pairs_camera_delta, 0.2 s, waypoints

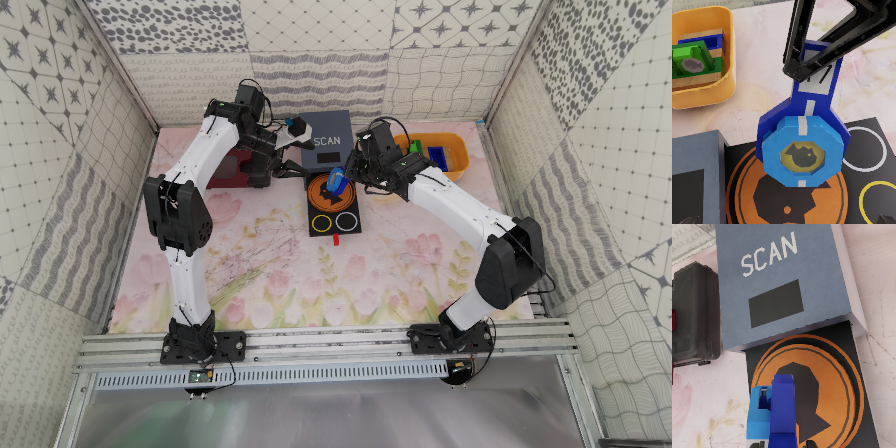R 45 -140 898, -35 -20 92, 88 28 39, 15. L -73 -161 903, 85 29 43, -10 90 -42, 81. Camera 941, 0 -49 -87

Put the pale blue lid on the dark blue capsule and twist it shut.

R: position x=+3 y=-13 z=-20 rotation rx=+3.3 ry=-0.9 rz=+2.6 grip=-15 | L: position x=+0 y=+0 z=+0 grip=+1
